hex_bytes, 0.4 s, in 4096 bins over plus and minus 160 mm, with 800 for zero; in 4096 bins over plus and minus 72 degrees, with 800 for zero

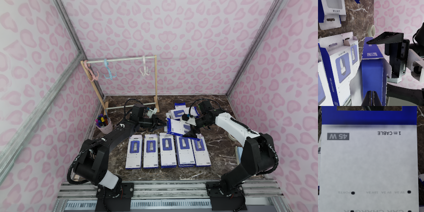R 156 715 413, -75 66 0, 2 2 100, 89. L 31 673 421, 93 34 12, 34 -94 0, 0. Camera 876, 0 77 64, 100 0 0

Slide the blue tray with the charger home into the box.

8737768838397FE7CE1C974B7CC8588237BA7EBFFF
